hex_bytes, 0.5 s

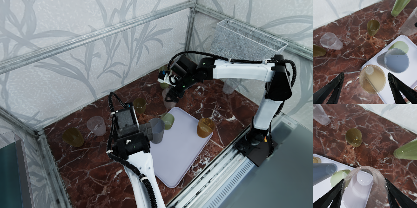R 69 590 509, -49 85 19, 36 0 93, 84. L -93 558 280, -12 80 58, 98 1 19, 94. Camera 759, 0 80 60, 100 0 0

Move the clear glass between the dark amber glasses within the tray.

48454D5D489C7FE73F2A098A331B0EA507E149B000
